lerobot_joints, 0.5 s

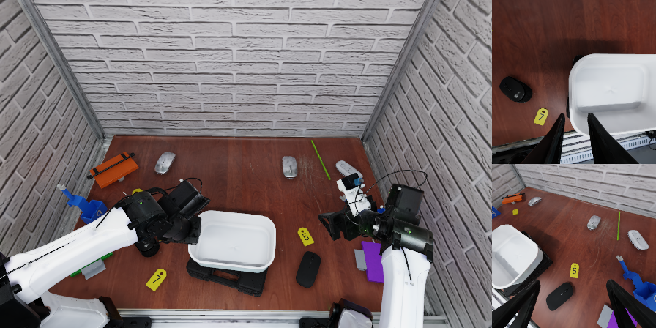R joints -22 52 56 -57 -39 -36, 248 -292 239, 66 40 -64, 47 -88 -7, 92. L joints -48 78 69 -62 -8 -41, 215 101 172, 31 -14 -94, -13 -99 11, 35. Camera -119 -43 881, 63 -1 -77, 0 -100 2
{"right_j1.pos": -22.5, "right_j2.pos": 52.2, "right_j3.pos": 55.5, "right_j4.pos": -57.3, "right_j5.pos": -39.1, "right_j6.pos": -36.2, "right_grip.pos": 100, "left_j1.pos": -48.2, "left_j2.pos": 77.5, "left_j3.pos": 69.0, "left_j4.pos": -62.2, "left_j5.pos": -8.4, "left_j6.pos": -40.6, "left_grip.pos": 38}

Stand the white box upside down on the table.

{"right_j1.pos": -34.8, "right_j2.pos": 50.1, "right_j3.pos": 48.8, "right_j4.pos": -56.5, "right_j5.pos": -59.6, "right_j6.pos": -53.6, "right_grip.pos": 100, "left_j1.pos": -48.1, "left_j2.pos": 76.8, "left_j3.pos": 68.3, "left_j4.pos": -62.0, "left_j5.pos": -9.4, "left_j6.pos": -40.9, "left_grip.pos": 38}
